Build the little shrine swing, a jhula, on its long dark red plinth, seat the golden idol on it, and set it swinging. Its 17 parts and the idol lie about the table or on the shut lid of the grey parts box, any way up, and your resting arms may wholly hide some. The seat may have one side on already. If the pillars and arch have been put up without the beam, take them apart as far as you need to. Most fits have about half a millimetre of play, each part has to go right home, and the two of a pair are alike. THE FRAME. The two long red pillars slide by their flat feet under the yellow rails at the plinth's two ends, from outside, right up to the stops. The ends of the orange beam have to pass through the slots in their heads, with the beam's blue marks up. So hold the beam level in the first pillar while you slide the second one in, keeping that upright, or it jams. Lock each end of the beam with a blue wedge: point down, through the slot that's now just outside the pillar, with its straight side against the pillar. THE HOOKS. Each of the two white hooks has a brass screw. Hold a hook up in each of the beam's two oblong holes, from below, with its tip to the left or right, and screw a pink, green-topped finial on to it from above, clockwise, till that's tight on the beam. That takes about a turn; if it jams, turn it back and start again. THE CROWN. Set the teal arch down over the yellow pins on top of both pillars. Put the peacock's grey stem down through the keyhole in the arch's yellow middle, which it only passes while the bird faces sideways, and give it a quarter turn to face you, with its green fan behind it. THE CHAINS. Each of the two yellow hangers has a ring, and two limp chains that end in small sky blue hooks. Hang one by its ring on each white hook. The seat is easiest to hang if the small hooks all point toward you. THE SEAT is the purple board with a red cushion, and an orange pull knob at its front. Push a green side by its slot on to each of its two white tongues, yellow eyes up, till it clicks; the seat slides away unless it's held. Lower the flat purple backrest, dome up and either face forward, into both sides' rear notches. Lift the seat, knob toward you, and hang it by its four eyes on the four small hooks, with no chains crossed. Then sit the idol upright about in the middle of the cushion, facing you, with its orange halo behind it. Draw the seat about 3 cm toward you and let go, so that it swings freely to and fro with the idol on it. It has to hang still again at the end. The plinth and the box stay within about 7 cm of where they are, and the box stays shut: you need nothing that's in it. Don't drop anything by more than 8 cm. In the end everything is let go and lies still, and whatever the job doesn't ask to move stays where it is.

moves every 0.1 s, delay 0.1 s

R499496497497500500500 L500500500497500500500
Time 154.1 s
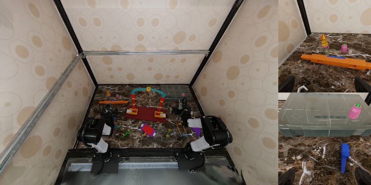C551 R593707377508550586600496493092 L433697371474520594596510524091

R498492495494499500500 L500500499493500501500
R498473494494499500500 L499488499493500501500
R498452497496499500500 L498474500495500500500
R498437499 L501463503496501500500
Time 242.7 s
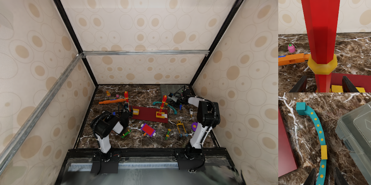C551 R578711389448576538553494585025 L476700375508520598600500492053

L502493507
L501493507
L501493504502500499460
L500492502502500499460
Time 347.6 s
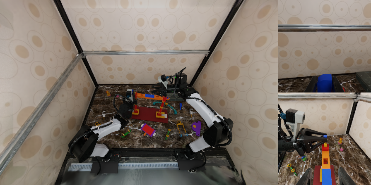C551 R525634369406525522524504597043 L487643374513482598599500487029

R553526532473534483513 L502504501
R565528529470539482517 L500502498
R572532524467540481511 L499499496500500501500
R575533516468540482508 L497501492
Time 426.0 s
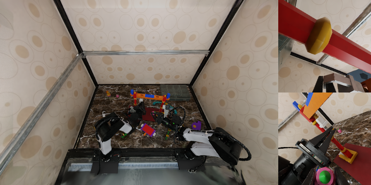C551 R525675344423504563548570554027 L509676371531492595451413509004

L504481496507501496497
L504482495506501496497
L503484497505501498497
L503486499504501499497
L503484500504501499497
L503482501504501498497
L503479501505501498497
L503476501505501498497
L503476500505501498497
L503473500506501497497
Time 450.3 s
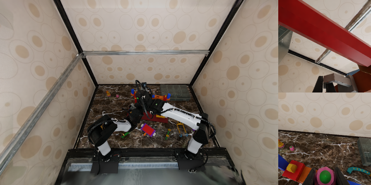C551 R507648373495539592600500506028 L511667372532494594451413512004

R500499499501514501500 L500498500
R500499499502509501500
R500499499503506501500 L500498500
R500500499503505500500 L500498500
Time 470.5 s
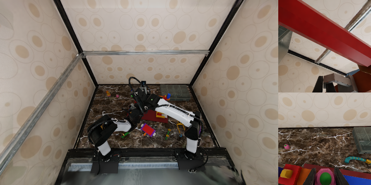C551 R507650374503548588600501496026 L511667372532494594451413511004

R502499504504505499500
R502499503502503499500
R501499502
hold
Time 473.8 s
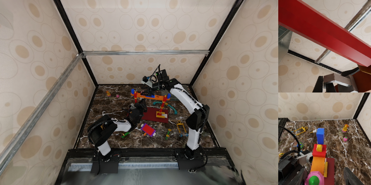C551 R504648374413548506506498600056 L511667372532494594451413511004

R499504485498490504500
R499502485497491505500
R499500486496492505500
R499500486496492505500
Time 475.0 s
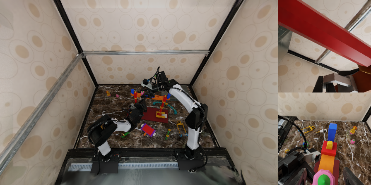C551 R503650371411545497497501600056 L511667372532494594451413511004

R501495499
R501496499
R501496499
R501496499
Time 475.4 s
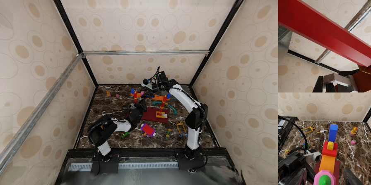C551 R503650370411545497497500600056 L511667372532494594451413511004

R501497500
R500500500
R500502501
R500503501
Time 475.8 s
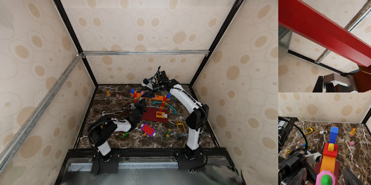C551 R504649370410544498497499600056 L511667372532494594451413511004

R500502501
R500502501
R500502501
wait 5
R500500501
R500501501499500499495
R501501501499501499495
R501501501499501499490
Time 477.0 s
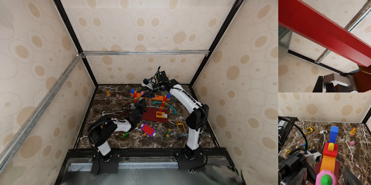C551 R504649370411545498497499600050 L511667372532494594451413511004

R501501501499500499490
R501501500499500500490
R500500500499500500490
R500499503500501500490
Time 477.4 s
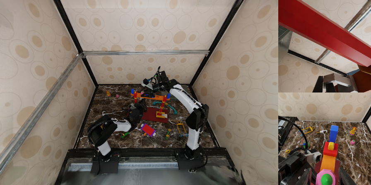C551 R504649370411545498498500600035 L511667372532494594451413511004

R499498505501502501490
R499497509502507501490
R498496512504512501490
R499497513504519501490
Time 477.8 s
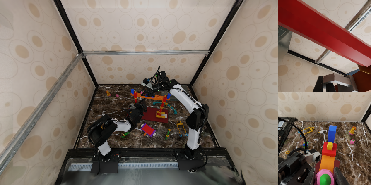C551 R504649371411545500501501600027 L511667372532494594451413511004

R500497515505525501495
R502498516504529501495
R504499517503531501495
R505500517502532501505
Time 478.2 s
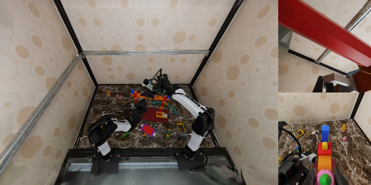C551 R504649371413545523526501597027 L511667372533494594451413512004

R500500500500500500500
R500500500500500500500
R498500498500496500500
R498500498
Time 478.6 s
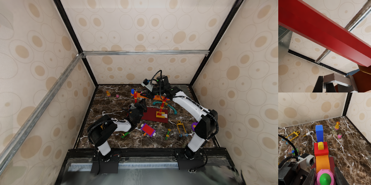C551 R504649372415546526530502595026 L511667372533494594451413512004

R498500498
R499499502502503501500
R500498506503508501500
R501499508503515501500
R503499510503521501500
R505500511502524501500
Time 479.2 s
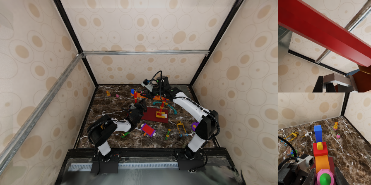C551 R504649372417545532537502593026 L511667372533494594451413512004

R505501511502526501500
R500500500500500500500
R500500500500500500500
R498500498
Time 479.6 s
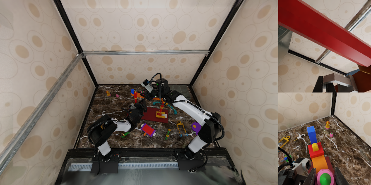C551 R504649372421545541547501588026 L511667372533494594451413512004

R498500498
R498500498
R497500497501496500490
R496501495501494500490
R496501495501492501521
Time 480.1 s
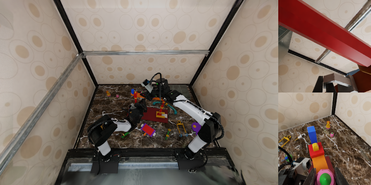C551 R504649372421545541547501589029 L511667372533494594451413512004

R496502495502490500521
R496502497502491500514
R496501500503494500500
R495500502503496501500
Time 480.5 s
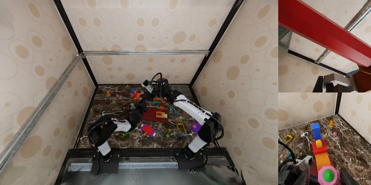C551 R505650370419546536542502591045 L511667372532494594451413511004

R495500503502497501500
R496500504502497501500
R496500504502497501500
R496501504502498501500
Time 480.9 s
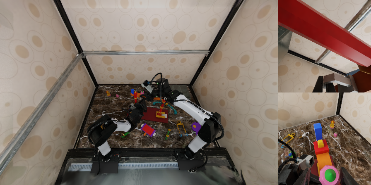C551 R504650370418546535540502592045 L511667372532494594451413511004

R496500503
R497498502
R497496502
R498496501
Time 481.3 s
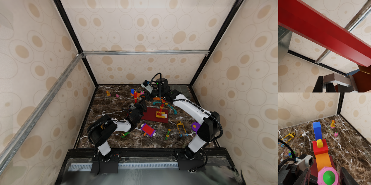C551 R504650371418545535539501592045 L511667372532494594451413511004

R499497501
R499498501
hold
hold
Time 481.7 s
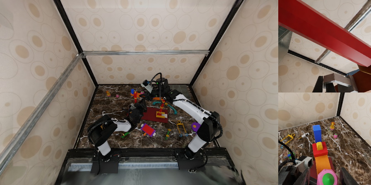C551 R503650371417544535539500592045 L511667372532494594451413511004

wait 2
L499508499
L498517497500501500497
L497521497500501501514
L496525496500502501511
L498527497498502503508
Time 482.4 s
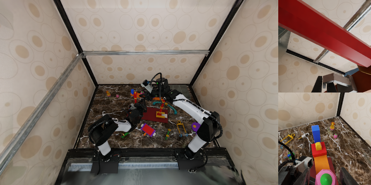C551 R503650371417544535539500592045 L510665371532489594448415508015

L499533498495501506500
L496526497495500506500
L493520495496499506500
L491521489496498505500
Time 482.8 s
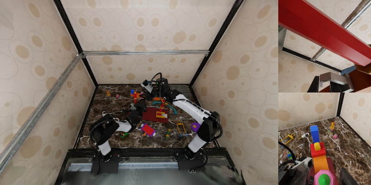C551 R503650371417544535539500592045 L510665371533487594447416507015

L488522483496498505500
L485524479495498506500
L484525479495497507500
L485526482494496507500
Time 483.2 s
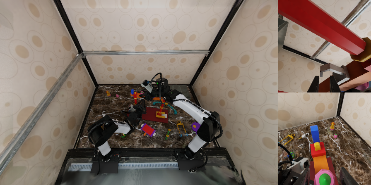C551 R503650371417544535539500592045 L507659365531479593440420502014

L490543486490497513500
L496561490485498518500
L498567493484498521500
L502561493485500520500
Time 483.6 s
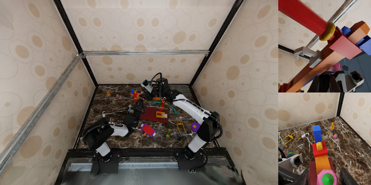C551 R503650371417544535539500592045 L505656361529476593437423500014

L505555493486502519500
L505555495487502519500
L504558497486501520500
L505563499485501521500
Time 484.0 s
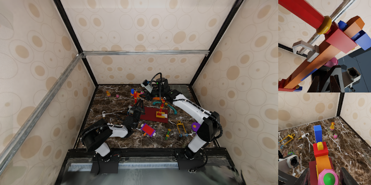C551 R503650371417544535539500592045 L505654360529474592435424499014

L505564500485501522500
L505563500485501522500
L505563500485501522500
L506558501486501520500
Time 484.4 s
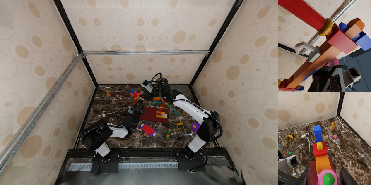C551 R503650371417544535539500592045 L504658359530477593438422501014

L507549502488501517500
L506539503490500514500
L505529502492500511500
L503520502494500508500
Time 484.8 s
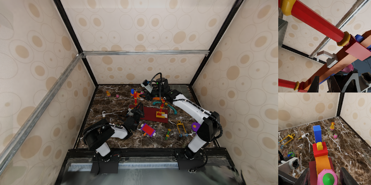C551 R503650371417544535539500592045 L505667359533487594447416507014

L502514501495500506500
L501510501497500504500
L500505501
hold
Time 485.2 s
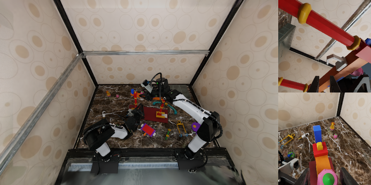C551 R503650371417544535539500592045 L506670360533492594451414510014

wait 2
R500501499
R501501499500499499500
R502501500499500499495
R502501501499500498495
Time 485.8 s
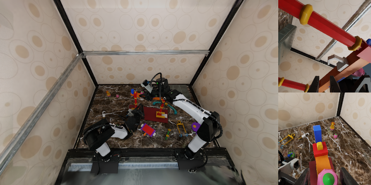C551 R504650371418545535539501592042 L506670360533492594451414510014

R501501501500499499490
R501501501500500499490
R501502501500500499490
R501502501500500499490
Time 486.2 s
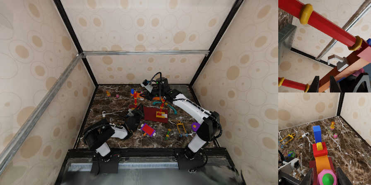C551 R503649371418545535539501592030 L506670359534492594451414511014

R502501502500501499490
R502501504501502499490
R503501506501507500495
R504501509501513500495
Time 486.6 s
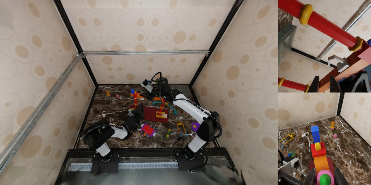C551 R504649372418545536540500591026 L506670359534492594451414510014

R506502510501520500495
R509502511501526500505
R500500500500500500500
R500500500500500500500
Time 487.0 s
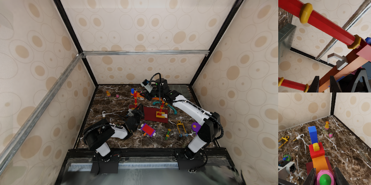C551 R504649373423545544549499587026 L506670359533492594450414510014

hold
R499500498
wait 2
R501500502501505500500
R503500505501509500500
R505500508501515500500
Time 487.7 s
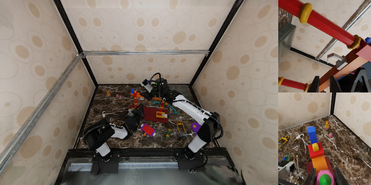C551 R504649373422546544549500587026 L506670359533492594450414510014

R506501508501521501500
R500500500500500500500
R500500500500500500500
hold
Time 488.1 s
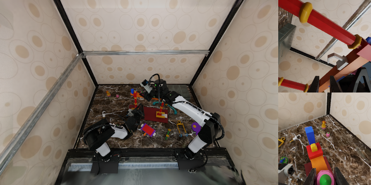C551 R504649373425546547553499585026 L506670359533492594450414510014

R498500499
hold
R499500499500499500490 L494513497495497508500
R499501499 L487526494491495517500
R500500498499499499529 L473536486487492527500
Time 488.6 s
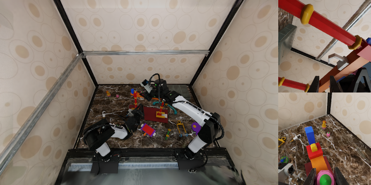C551 R504650373425546547553499585031 L504674358533498594457411513014

R500500497498499499529 L463539478486490533500
R505483493499499499518 L456541475486491537500
R509466488500499501500 L453545476486493540500
R517456484 L453543495484495542500
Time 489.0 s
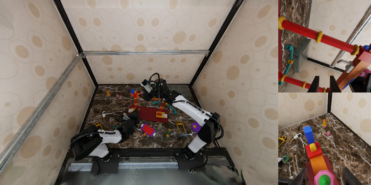C551 R504646372425548546553500585053 L493681351526516595483404521014

R523455479 L454539513483496543500
R540468469499501499500 L447543527478496544500
R552477462497502497500 L444545530473498543500
R561481454497503497500 L440544522469500538500
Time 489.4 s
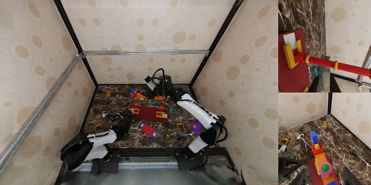C551 R512637367426548547554500584053 L477690359509537593513407536014

R563487450497503497500 L436545513466502535500
R560494448497503497500 L433543499463504528500
R558498448497503498500 L432540490461504523500
R557508458497505498500 L433535478460504516500
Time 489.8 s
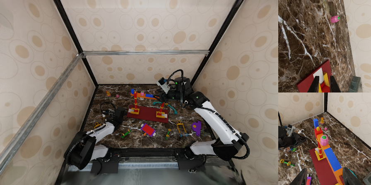C551 R534630351430549552559499581053 L450703364488567573534433566014

R557517468497507498500 L436531470459504511500
R557532481496510497500 L442524470460504506500
R557541489495512496500 L449518474461503502500
R556547490495514497500 L462510491464503500500
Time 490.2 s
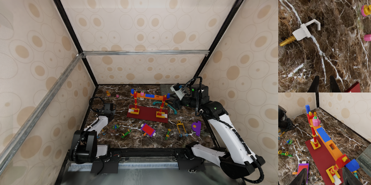C551 R553636347438551560569499572053 L431708360482585550535458584014

R555548488496514497500 L471505504466503499500
R551549482496515498500 L476504514469503499500
R549548480497515499500 L476504515472502499500
R541544480497514500500 L482503507480501500500
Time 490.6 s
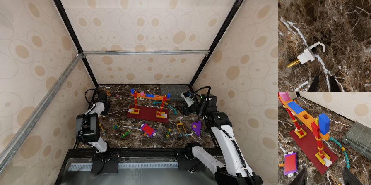C551 R572652344454556569583500555053 L422709371483595528536480591014

R536540482498513500500 L489501500487501501500
R521526488499507500500 L495500490491501501500
R511515493499504500500 L497499489493500500500
R501506496 L497500489493500500500
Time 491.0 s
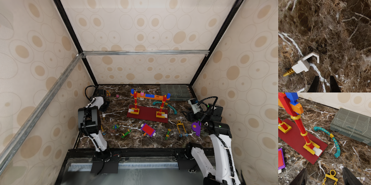C551 R584659340466556575591498542053 L420709373484596522537485592014

R498507497 L496499490494499500500
R497507497 L496499491494499501500
R497507497 L496499491494499501500
R497507497 L496500491495499501500
